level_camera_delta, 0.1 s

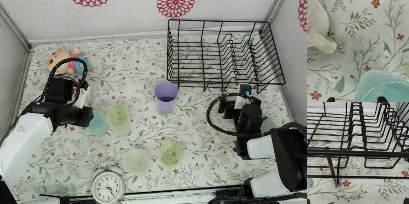R 302 758 420, 9 33 94, 99 -7 -7, 93. L -260 731 336, 12 91 39, 97 -3 -25, 42. Camera 835, -2 88 47, 100 2 0

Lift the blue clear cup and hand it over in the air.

R500500500 L499516502500497501499
